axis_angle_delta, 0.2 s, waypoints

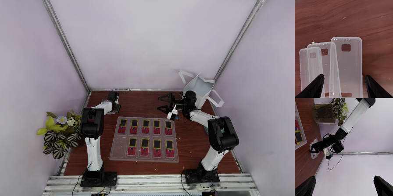R 364 -61 265, 2 100 -1, 2 1 100, 94. L 511 290 34, 53 15 -84, -17 -95 -28, 69. Camera -127 56 903, 65 -5 -76, -4 -100 3

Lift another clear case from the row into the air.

right position: 0.0 0.0 0.0; rotation: 0.04 1.00 -0.02 0.1; gripper: 9.4
left position: -0.1 0.1 -0.6; rotation: -0.53 0.85 0.03 0.9; gripper: 6.9
